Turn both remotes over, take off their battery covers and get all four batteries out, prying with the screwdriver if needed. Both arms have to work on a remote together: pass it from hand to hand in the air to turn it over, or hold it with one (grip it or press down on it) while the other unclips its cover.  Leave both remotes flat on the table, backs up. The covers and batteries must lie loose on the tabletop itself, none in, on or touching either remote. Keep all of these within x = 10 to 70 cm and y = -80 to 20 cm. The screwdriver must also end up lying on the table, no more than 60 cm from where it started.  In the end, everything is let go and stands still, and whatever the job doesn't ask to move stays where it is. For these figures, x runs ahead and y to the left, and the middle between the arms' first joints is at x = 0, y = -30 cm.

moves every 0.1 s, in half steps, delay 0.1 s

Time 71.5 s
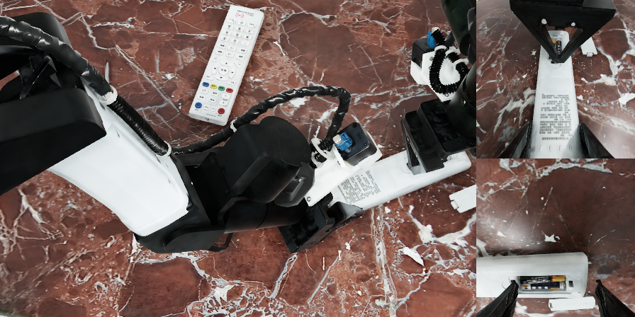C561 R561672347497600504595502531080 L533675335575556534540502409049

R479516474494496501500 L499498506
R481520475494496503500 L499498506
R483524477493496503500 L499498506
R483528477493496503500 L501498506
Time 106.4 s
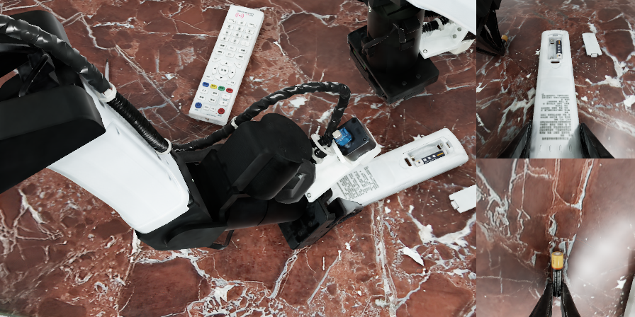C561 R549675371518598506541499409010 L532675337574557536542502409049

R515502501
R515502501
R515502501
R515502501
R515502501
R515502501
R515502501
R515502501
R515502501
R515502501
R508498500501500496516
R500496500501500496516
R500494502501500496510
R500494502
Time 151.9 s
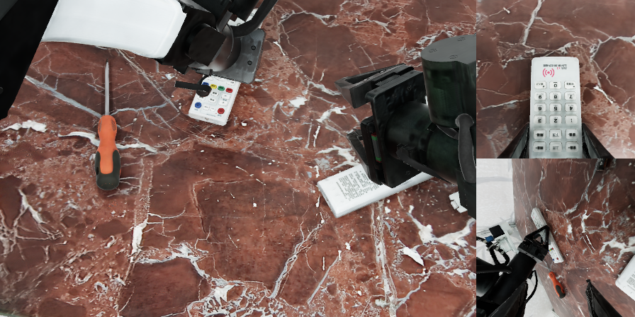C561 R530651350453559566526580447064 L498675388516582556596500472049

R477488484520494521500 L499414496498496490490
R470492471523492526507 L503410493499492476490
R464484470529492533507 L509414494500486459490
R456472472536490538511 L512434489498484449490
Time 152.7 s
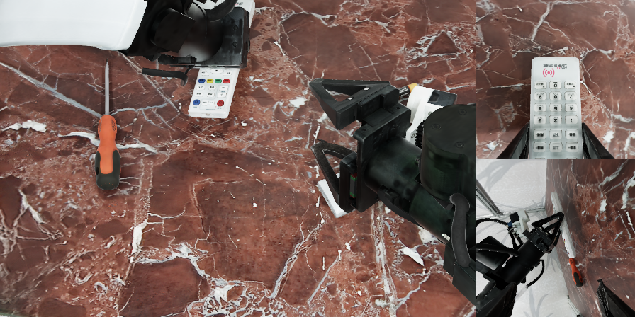C561 R519649345437525574506596474087 L497667383532580551595472485049

R485462485521494524500 L530436496503482432490
R498466490514498518500 L530434498503482432490
R502486489506498509500 L530434498503484432490
R502502487 L531432500505484432490
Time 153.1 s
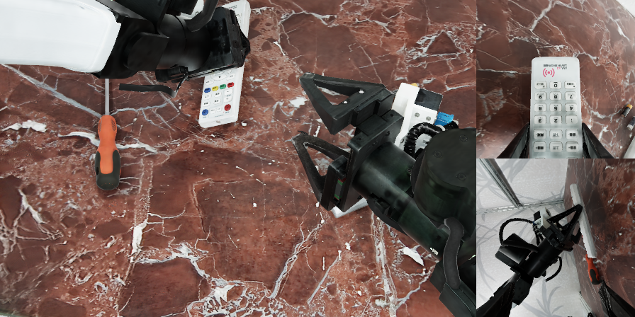C561 R517643345434510574497599484087 L498665380546572552586449496049

R504514487 L531430500505484432490
R502516489 L529426501505484432490
R500514492 L529422501507484431490
R499510496 L527418501507484429490
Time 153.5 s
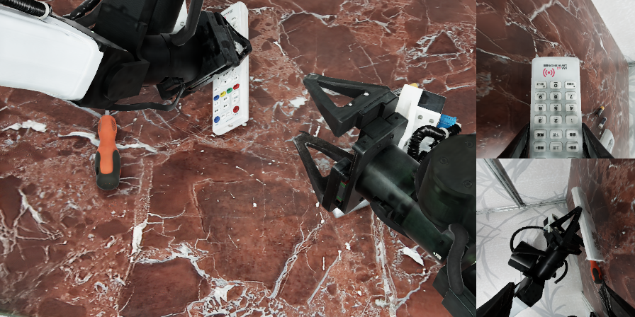C561 R518643344434509574496599484087 L499663378558560555568427508049

R499510496 L527416501507484429490
R498508498 L527416501509484429490
R500506498 L525414501509484429490
L524416499509484431490
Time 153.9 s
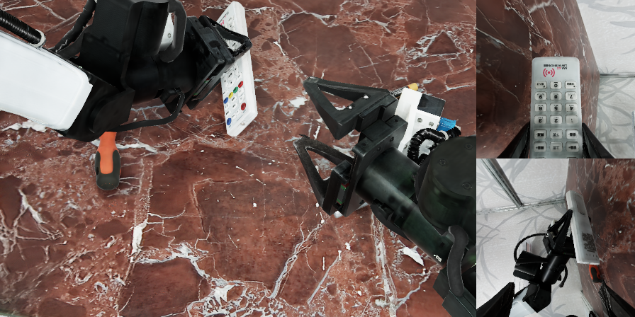C561 R517644343433510574496598483087 L500660376565547559548414515049

L526422497508486435490
L524434497508490446490
L521442494506490448490
L519442492506490448490
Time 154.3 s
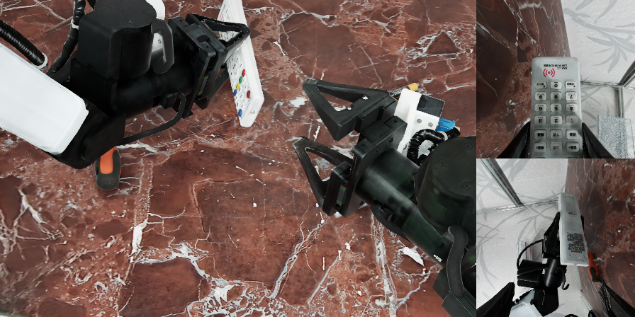C561 R517644343433511574496598483087 L501655376570532564526405520049

L515444493507490454490
L514448497509494464490
L510448500511496473490
L508454500513498481490
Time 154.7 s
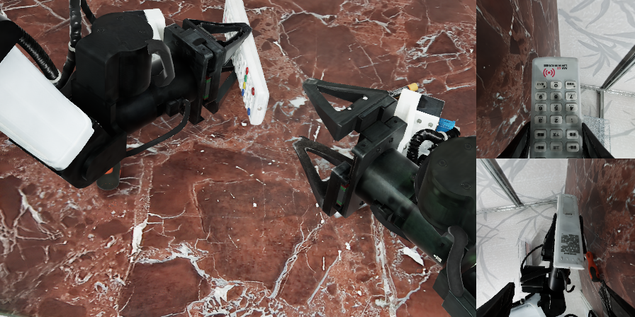C561 R517644343433511574497598483087 L502653375571523567511403522049

L508462498511500486490
L507468497510500488490
L507472497508500490490
L506480497507500495490
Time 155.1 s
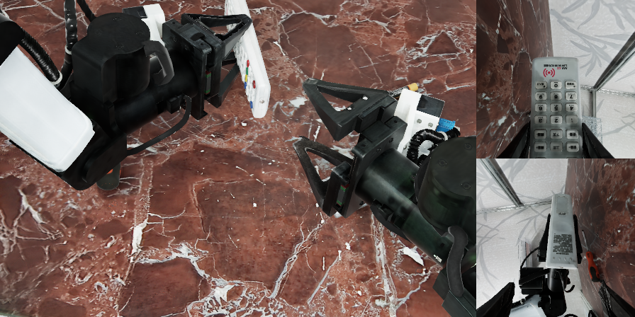C561 R517644343433511574497598483087 L503650375571518568507402519049

L502486500
L500492500
hold
hold
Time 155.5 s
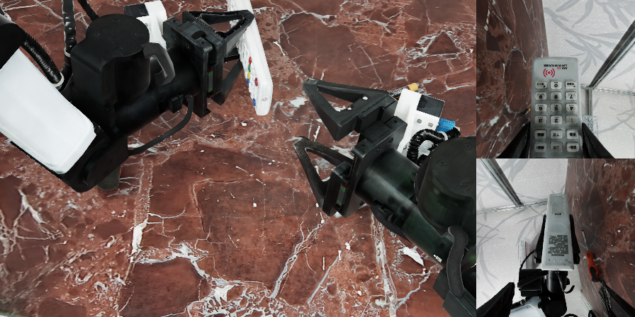C561 R517644343433511574497598483087 L503648375571516568505402517049

hold
R487502519500496502488
R476506535500494502488
R475504539500494502494
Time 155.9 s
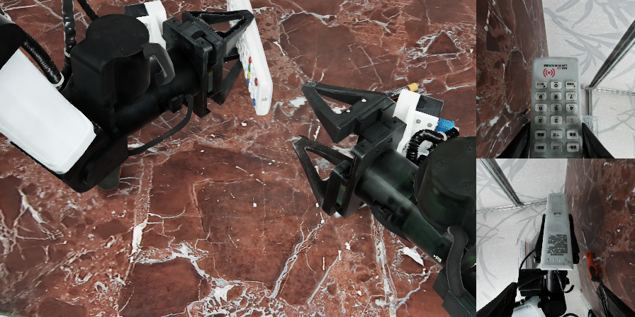C561 R516646344432512572498598481076 L503648375571516568505402517049

R471494540503496504500
R475488537505498505500
R475494539
R478498535
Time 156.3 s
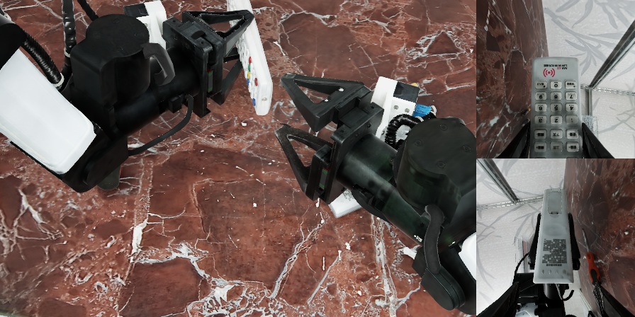C561 R511647349430511571497598482076 L503648375571516568505402517049

R483494528
R485490525
R487492525
R485496527
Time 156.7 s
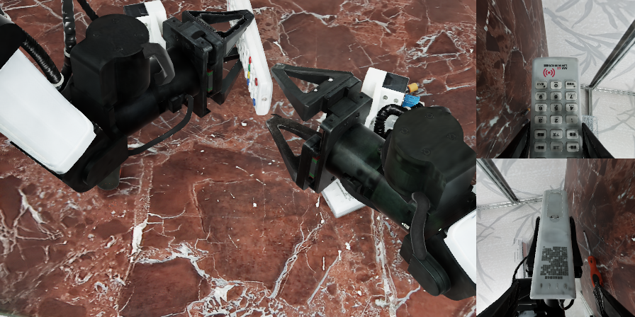C561 R509646352430510571496598483076 L503648375571515568505402517049

R485500527
R486502523
R491502516
R492502512
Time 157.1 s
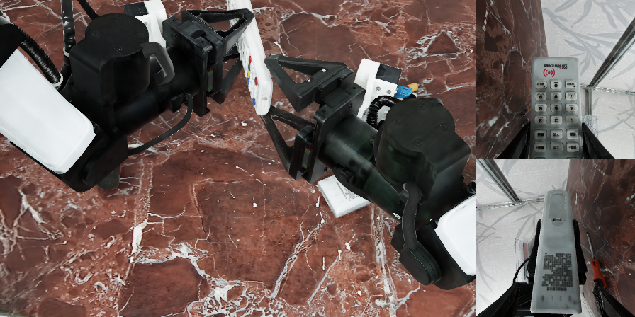C561 R508646353430509571496599484076 L503648375571516568505402517049

R494502511
R494502511
R494502511
R496502509
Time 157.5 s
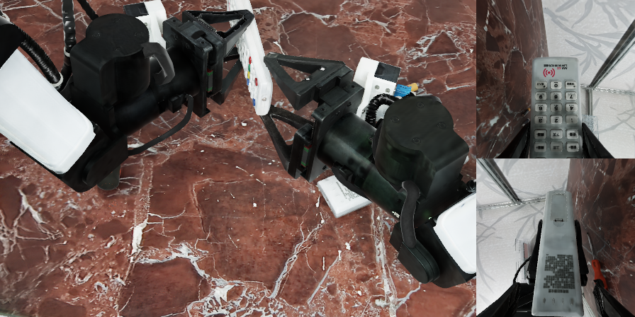C561 R508645354430509571496599484076 L503648375571516568506402517049

R497504505
R500504502
hold
hold
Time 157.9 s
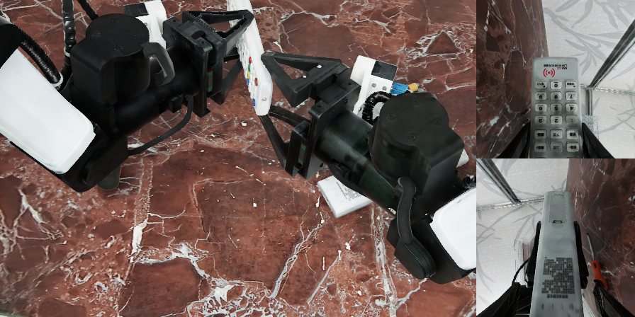C561 R507646355430510571496598483076 L503648375571516568506402517049

hold
hold
R500498502500502500460
R500498502500502500460
R500500500500500500460
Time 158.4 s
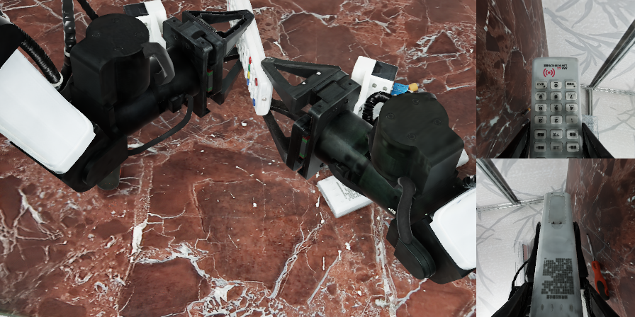C561 R508646355430510571496598483049 L503648375571516568506402517049

R500498500500500500460
R500498500500500500460
R500498500500500500460
hold
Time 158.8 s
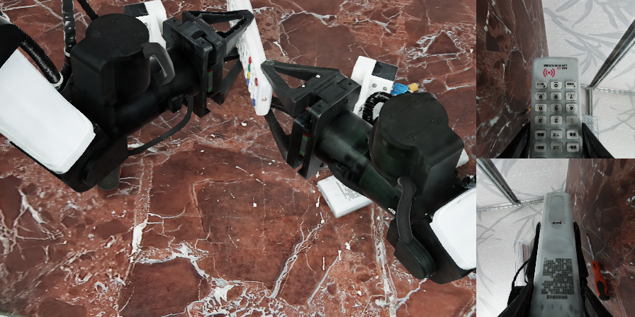C561 R508646355430510571496598483049 L503648375571516568506402517049

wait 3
L500500500500500498530
L500500500500500498530
L500500500500500500526
R498488500
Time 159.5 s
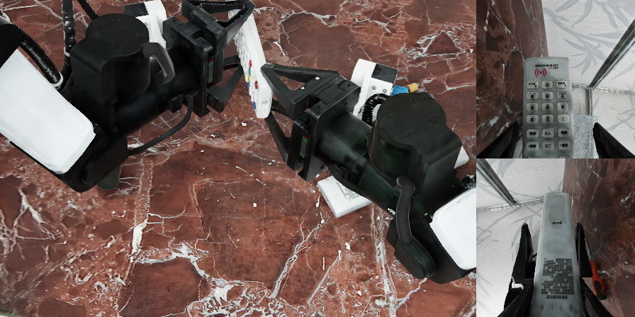C561 R508648355431513571498598480049 L503648375571516568506402517077

R498484500507500503490
R498482500507500503490
R498484500507500503490 L480498481498500500506
R498484500507500503490 L460494463498500500506
R500484502507500503490 L443490448500500500509
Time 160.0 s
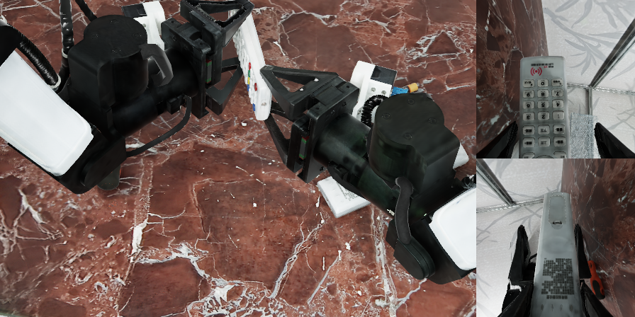C561 R507648355431512571497598480049 L500647371571516568506402517084

R500486502507500503490 L441490448500500500507
R500496490512496488490 L456500462504510511500
R500506478517490472490 L474506472509520525500
R499516465523488459490 L490518478513528536500
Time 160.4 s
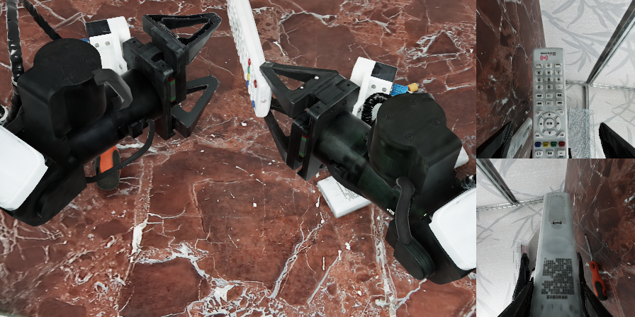C561 R507646354430510571502599487049 L493642365573513567509401510089

R501526455523484451490 L493534473511534545500
R504542448520484445490 L494542469509536549500
R506552448517484440490 L494542469510536551500
R506556448517484440490 L496534470512538551500
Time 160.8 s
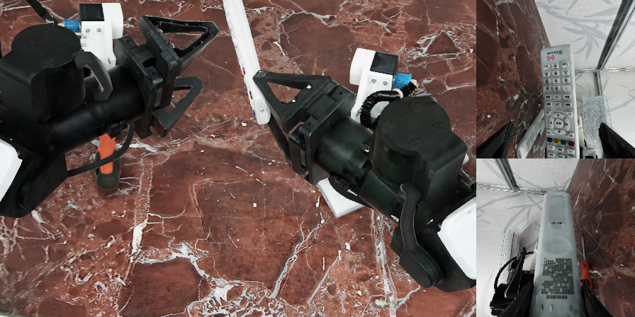C561 R507645350429514569520598501049 L492644361578522559527404500089

R506558446516484438490 L496534470514538550500
R510562447516486438490 L494538471511538549500
R512564449516486436490 L492540467509536549500
R517564452516488438490 L490538467509536549500
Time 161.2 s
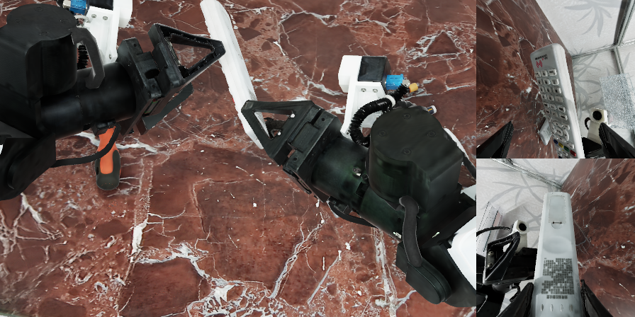C561 R505648343428523566543589516049 L491645358581533549546412485089

R519564451518488437490 L488534468511536549500
R519564451518488435490 L486532468511536549500
R521564451518488435490 L483532467511536549500
R521562453518490435490 L483532465509536549500
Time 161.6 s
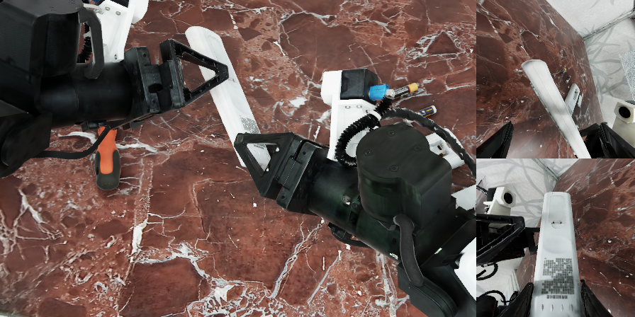C561 R504651337430532564562573530049 L491647355579546541560426468089

R525564452516490436490 L483530463509536549500
R527566452516490436490 L483530463509536549500
R530564454516490436490 L481530463511534549500
R532564455518492435490 L480530461512534551500
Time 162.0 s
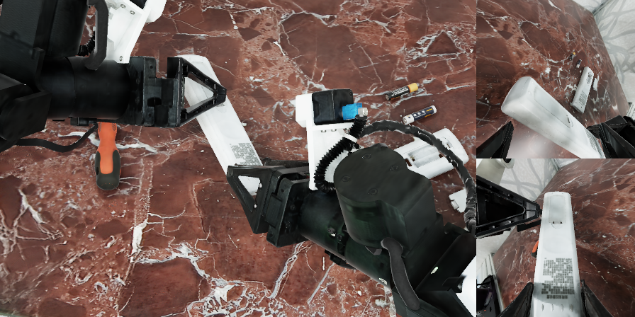C561 R503653331435540565574551543049 L489649351574558533567443451089

R532564455518492435490 L479528463512534551500
R534562457518492433490 L477526466512534551500
R536566452517490431490 L476520470514534550500
R536592454514490434490 L478516472517534548500
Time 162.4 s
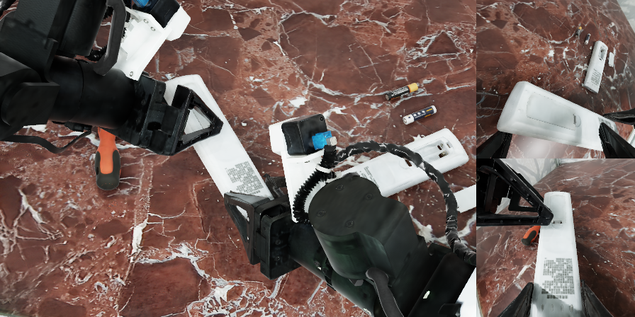C561 R503655326443544569582526551049 L487652346564572527568463437089

R534618455509490439490 L479512476519534547500
R533626461501490451490 L486518482519534545500
R530618468495492462490 L496524489521534545500
R526568485496498480490 L499544496513522536500
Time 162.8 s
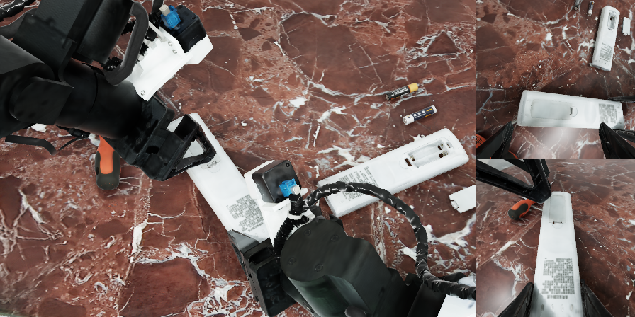C561 R505669320450554568582504557049 L487653343554580526561484422089

R518534497500502492490 L500560500501512528500
R518524497 L499560506498502519500
R521530494498502492490 L502552508496500513500
R525536493496502489490 L503546504496500509500
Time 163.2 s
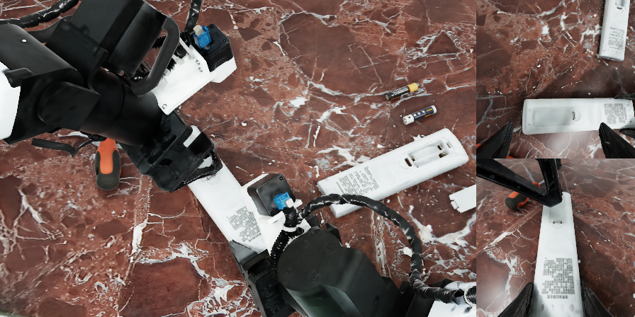C561 R504669321449551569582504557049 L489660344548584526558492419089

R527538491494502489490 L502540502496500509500
R527538491494504489490 L500540500495500507500
R529540490493504487490 L499540496493500507500
R525536493494504489490 L497540496494500509500
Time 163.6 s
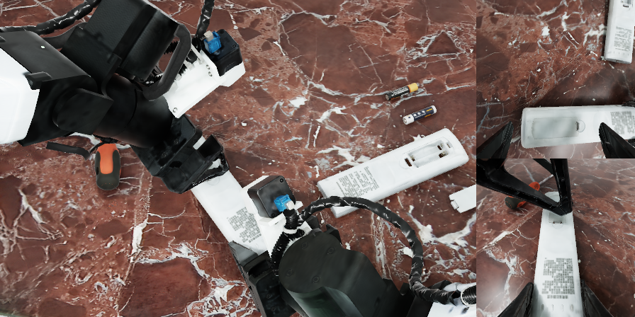C561 R505671320450553569582503557049 L490662345548583527557493418089

R515522495495502493490 L499540496492500510500
R510512498 L497536494492498510500
R508510498 L493530493491498508500
R508510498 L490526492493498507500
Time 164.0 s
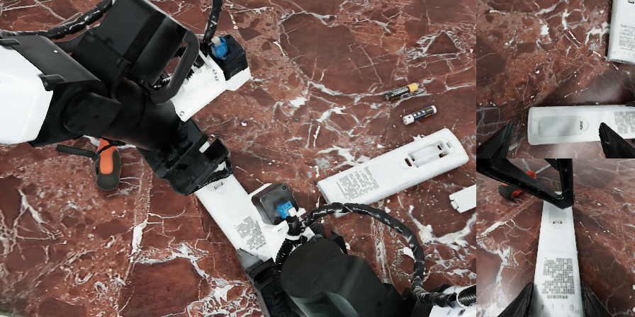C561 R506673320451554569582502557049 L491664346548584527557494418089

R508510498 L488524490491498508500
R507510497 L488526488491498508500
R506510497 L488526488491498508500
R505510495 L488524488491498508500
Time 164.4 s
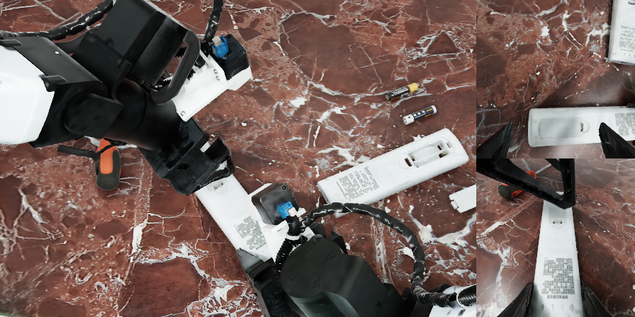C561 R506673320451554569582502557049 L491665345547584527557494418089

R506510497 L490518492493498507500
R506510497 L493510493495498505500
R506510497 L495506495
R505510495 L497502496
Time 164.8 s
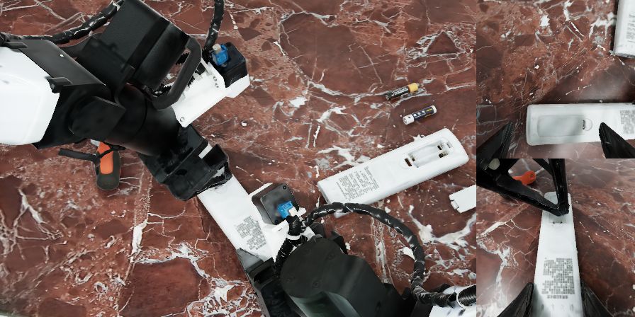C561 R506673320451554569582502557049 L490667345545586525558494418089

R505508495
R505508495
R505508495
R505508495
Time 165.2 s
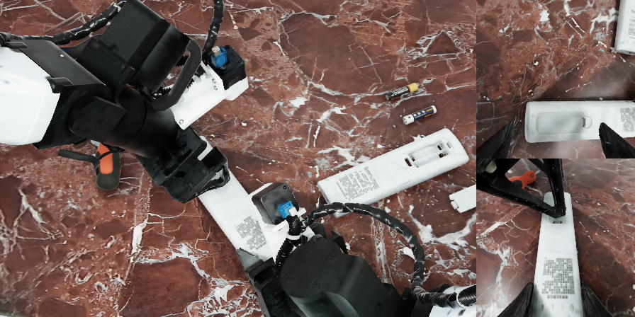C561 R506673320451554569582502557049 L490667344544586525558493419089

R506508497
R506508497 L502496502
R506508497 L502498502
R503508495 L502496502
R503508495 L502496502
R503508495 L500508502
R506508497 L500516502
R504508497 L498522502
R504508497 L498522502
R504508497 L498522500
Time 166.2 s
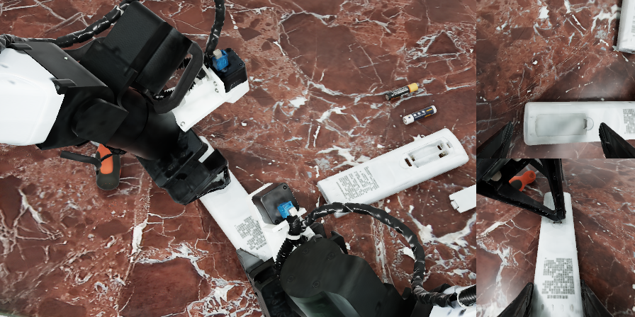C561 R506673320451554569582502557049 L490669344544587524558493419089

R504508497 L498522502
R504508497 L499518504
R503508495 L499518504
R503506495 L499516504
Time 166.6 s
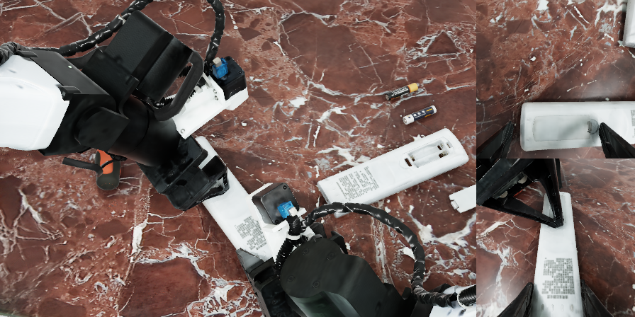C561 R506673320451554569582502557049 L490672344544587524558493419089

R504506497 L498514502
R504506497 L498512500
R502504498 L498506500
R502504498 L498508500
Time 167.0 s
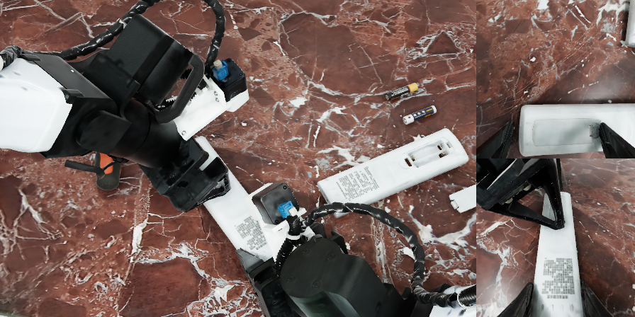C561 R506673320451554569582502557049 L490673344544586524558493419089

R502504500 L498506500
R502504500 L498506500
R502504498 L498506498
R502504498 L495506497
